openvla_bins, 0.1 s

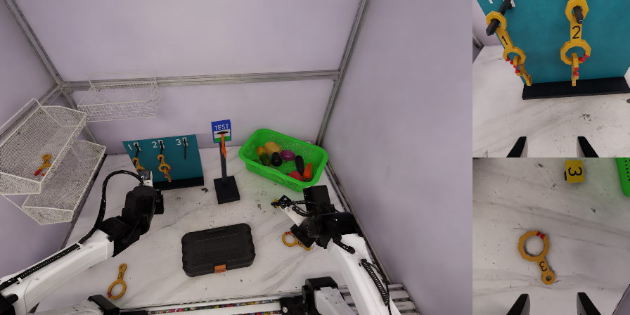R 213 227 721, -2 32 95, 72 -66 23, 38. L -296 123 773, -18 -31 93, 98 -1 19, 37. Camera 822, -1 -70 -72

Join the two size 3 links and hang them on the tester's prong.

133 133 133 120 125 122 106 124 138 126 117 126 128 105
